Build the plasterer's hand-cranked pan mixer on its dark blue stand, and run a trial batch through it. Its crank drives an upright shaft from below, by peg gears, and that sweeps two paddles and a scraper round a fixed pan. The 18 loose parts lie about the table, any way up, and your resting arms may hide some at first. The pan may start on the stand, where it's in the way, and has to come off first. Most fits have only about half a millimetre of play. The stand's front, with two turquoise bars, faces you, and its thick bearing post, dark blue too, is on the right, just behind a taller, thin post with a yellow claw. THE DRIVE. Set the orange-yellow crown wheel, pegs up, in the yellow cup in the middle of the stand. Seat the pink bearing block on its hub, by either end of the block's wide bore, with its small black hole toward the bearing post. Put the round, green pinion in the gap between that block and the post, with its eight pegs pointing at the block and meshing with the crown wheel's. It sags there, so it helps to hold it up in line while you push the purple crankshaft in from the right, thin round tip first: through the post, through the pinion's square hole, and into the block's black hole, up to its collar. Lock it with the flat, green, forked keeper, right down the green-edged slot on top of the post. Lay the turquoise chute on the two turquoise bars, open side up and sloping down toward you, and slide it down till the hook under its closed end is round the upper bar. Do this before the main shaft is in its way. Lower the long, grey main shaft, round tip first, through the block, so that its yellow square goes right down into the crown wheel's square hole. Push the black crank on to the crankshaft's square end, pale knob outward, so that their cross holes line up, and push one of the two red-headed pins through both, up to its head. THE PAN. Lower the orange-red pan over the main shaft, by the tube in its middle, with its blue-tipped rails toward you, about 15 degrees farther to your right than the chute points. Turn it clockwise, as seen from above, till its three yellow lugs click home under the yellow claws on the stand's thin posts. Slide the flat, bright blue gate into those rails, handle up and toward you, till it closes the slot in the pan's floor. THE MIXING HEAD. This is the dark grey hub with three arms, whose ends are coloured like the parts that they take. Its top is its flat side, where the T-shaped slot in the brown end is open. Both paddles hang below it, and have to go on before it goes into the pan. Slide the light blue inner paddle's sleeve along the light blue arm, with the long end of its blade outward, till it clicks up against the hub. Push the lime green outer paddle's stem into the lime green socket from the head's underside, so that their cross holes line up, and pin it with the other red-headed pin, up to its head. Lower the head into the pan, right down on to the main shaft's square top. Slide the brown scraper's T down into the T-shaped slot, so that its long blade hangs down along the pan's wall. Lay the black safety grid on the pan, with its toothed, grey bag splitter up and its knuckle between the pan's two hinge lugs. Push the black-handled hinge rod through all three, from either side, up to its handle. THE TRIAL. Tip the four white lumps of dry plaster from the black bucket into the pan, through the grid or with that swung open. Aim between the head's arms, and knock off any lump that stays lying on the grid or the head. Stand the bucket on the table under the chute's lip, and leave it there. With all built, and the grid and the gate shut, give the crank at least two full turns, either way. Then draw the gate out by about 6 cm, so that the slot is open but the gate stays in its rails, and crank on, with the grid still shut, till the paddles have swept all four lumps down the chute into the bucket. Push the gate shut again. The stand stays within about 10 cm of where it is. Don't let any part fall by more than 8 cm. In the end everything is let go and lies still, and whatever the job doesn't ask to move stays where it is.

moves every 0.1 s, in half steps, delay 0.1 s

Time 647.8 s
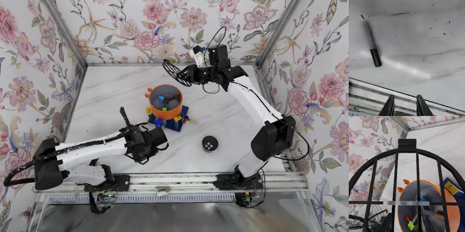C560 R508654388420549534560567544033 L470707320500598517590492543026

R465548478561448442490 L429556499514470526500
R467548478559446442490 L448544503511482521500
R473552477555446444490 L464524505508490517500
R475552481550448449490 L470512504506494517500
